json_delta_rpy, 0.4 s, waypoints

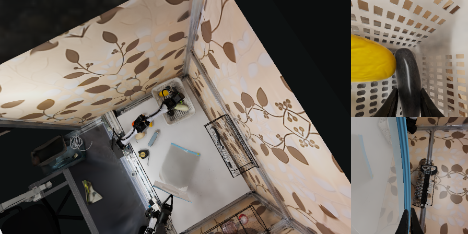R 211 -160 349, 77 60 -24, 18 16 97, 3. L 600 461 44, 43 48 -77, 88 -5 47, 31. Camera 421 165 1404, 5 9 -99, 87 -49 0

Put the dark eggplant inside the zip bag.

{"right": {"position": {"x": -0.5, "y": 0.3, "z": -0.9}, "rotation": {"roll": -0.1, "pitch": 0.3, "yaw": 0.1}, "grip": 0.00}, "left": {"position": {"x": -28.4, "y": -64.0, "z": 145.7}, "rotation": {"roll": 6.4, "pitch": -8.6, "yaw": -15.0}, "grip": 0.27}}
